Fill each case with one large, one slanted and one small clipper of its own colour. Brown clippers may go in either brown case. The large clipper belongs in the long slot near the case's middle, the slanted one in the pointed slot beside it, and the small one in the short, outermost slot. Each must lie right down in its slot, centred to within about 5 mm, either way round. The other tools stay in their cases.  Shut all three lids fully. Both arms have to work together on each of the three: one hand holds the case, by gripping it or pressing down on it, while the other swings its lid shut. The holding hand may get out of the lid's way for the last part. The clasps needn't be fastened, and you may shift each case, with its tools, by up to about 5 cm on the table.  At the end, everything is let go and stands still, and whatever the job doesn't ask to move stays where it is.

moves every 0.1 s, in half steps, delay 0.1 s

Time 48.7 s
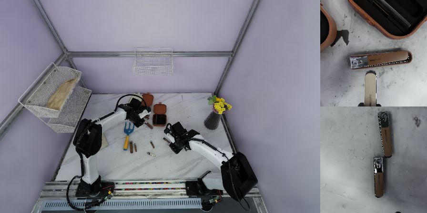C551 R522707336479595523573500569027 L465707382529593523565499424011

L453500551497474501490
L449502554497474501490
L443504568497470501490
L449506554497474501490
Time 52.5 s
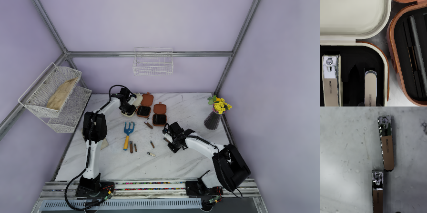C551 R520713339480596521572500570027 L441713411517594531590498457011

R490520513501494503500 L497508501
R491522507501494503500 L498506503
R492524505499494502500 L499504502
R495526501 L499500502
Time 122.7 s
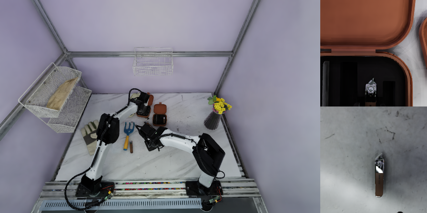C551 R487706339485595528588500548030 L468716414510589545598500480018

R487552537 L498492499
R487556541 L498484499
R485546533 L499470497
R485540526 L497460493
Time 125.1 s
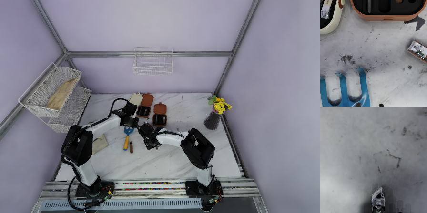C551 R485717346486595528588500547031 L450704378508591542598501479016

L499480486508502495500
L499484483508502495500
L498486480508502495500
L499484486508502495500
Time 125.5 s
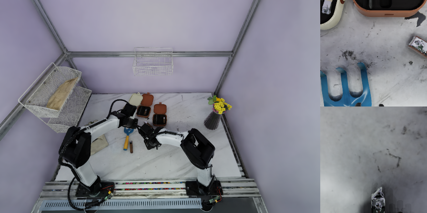C551 R485718346486595527588499547031 L449704376508590542598501479016

L502480492508500495500
L505480496508500495500
L506482494508502495500
L505480496508502495500
L504482493507502497500
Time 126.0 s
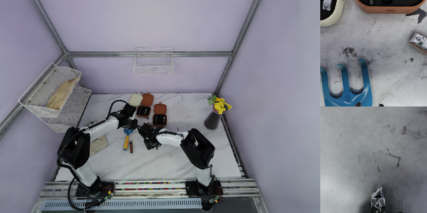C551 R485718346486595527588499547031 L449704375508590542598501479016

L505484496507502497500
L504490498
hold
hold
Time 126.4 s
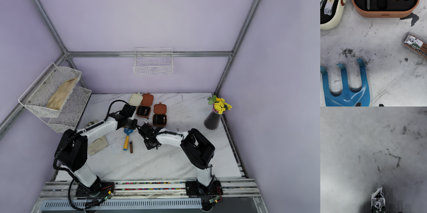C551 R485718346486595527588499547031 L450702375510589545598500478016

hold
hold
hold
R500500500500500500469
R500500500500500500469
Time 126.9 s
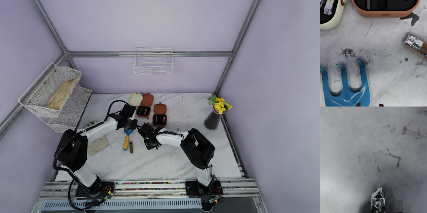C551 R485718346486595527588499547021 L450702374510589545598500478016

R500500500500500500488
R499500502500500500491
R500500500500500500491
R500500500500500500491
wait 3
R500498500
R500494500
R500488500
R502476508500504500491
R506464517500506500491
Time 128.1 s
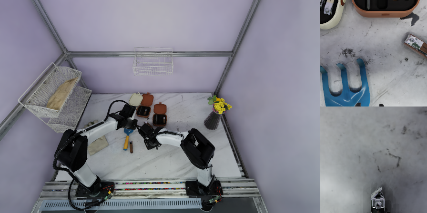C551 R485718345486595527588499547010 L450702374510589545598500478016

R512450542500514500491
R517440566502522501491
R523446579502528501491
R529462580498530499491
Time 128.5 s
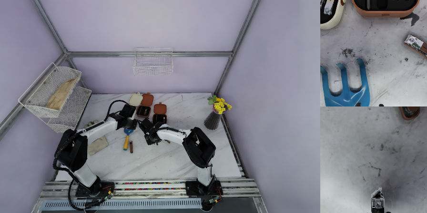C551 R487711353487595529591500540010 L450702374510589545598500478016

R534484572496528495491
R536498573495528492491
R536502575495528492491
R535500582497530493491
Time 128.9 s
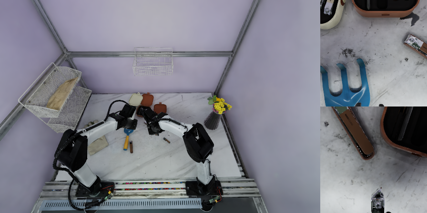C551 R491707366491595530597501526010 L450702374510589545598500478016

R528500559499522495491
R529502557499522495491
R530506562499522495491
R527508575499522497491
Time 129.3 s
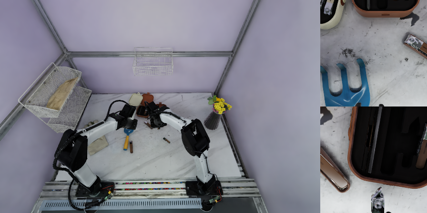C551 R495706376495595531599501514010 L450702374510589545598500478016

R526510558500518496491
R527512544499516495491
R521510536499514495491
R515510537499512495491
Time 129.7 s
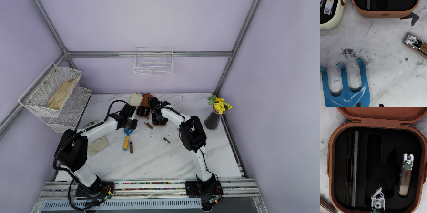C551 R498708386498595531600501504010 L450702374510589545598500478016

R516512535499510495491
R519510527499510495491
R519510523499508495491
R516510519500506496491
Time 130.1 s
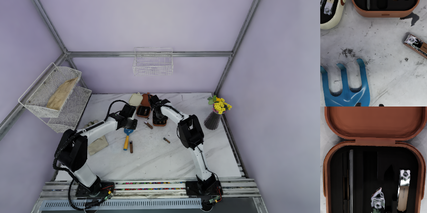C551 R499709390499595531600501500010 L450702374510589545598500478016

R514510520500506496491
R513512522500506496491
R511510521499506497491
R511510516
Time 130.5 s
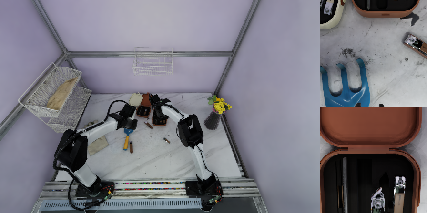C551 R501710392500595531600501498010 L450702374510589545598500478016

R513510510
R509508508
R508510507
R506510506
